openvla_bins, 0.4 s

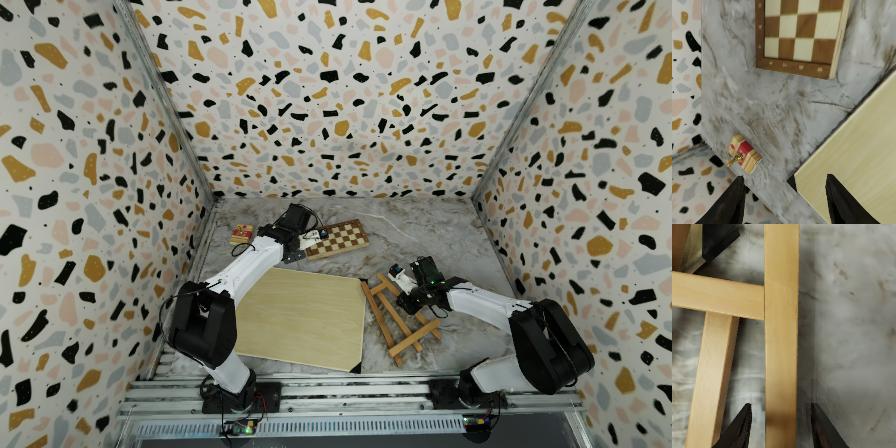R 221 247 918, -28 33 90, 76 -49 42, 42. L -143 69 889, -12 10 99, 32 94 -6, 54. Camera 888, 2 -63 -77

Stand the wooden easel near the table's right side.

128 128 128 128 128 128 111 166 140 105 161 153 88 147
